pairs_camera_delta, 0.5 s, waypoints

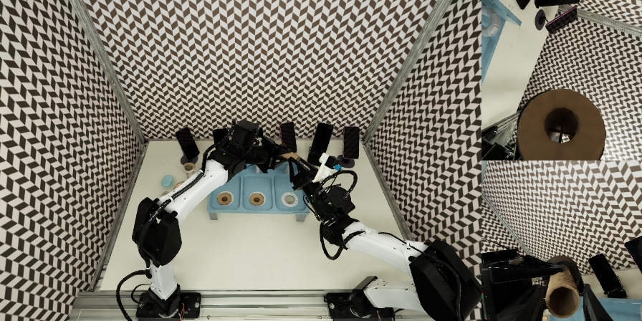R 176 2 755, -41 -82 39, 70 -1 71, 34. L 149 -19 769, 89 -1 45, 21 -88 -43, 27. Camera 892, -1 -63 -78

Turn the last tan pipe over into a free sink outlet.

R: position x=+12 y=+13 z=-10 rotation rx=-0.3 ry=+0.3 rz=-0.3 grip=+21 | L: position x=+0 y=+0 z=+0 rotation rx=+0.2 ry=+0.0 rz=+0.0 grip=-17
